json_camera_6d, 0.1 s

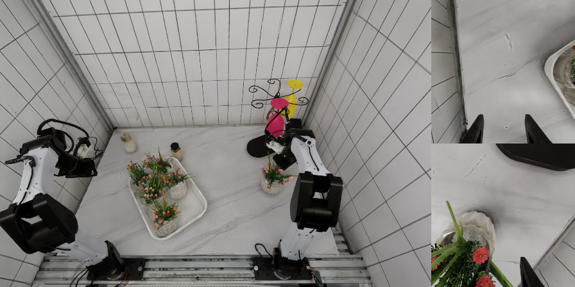R 290 89 873, 5 45 89, 82 -52 21, 33. L -505 122 805, 4 44 90, 100 -3 -3, 42. Camera 862, -4 -65 -76
{"right": {"position": [0.290, 0.089, 0.873], "rotation": [-0.563, -0.723, 0.400, 0.825, -0.523, 0.214], "gripper": 0.033}, "left": {"position": [-0.505, 0.122, 0.805], "rotation": [-0.010, -0.896, 0.443, 0.999, -0.026, -0.031], "gripper": 0.042}}

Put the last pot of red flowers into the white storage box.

{"right": {"position": [0.291, 0.100, 0.871], "rotation": [-0.565, -0.707, 0.425, 0.824, -0.511, 0.245], "gripper": 0.034}, "left": {"position": [-0.505, 0.121, 0.805], "rotation": [-0.010, -0.896, 0.444, 0.999, -0.027, -0.032], "gripper": 0.042}}
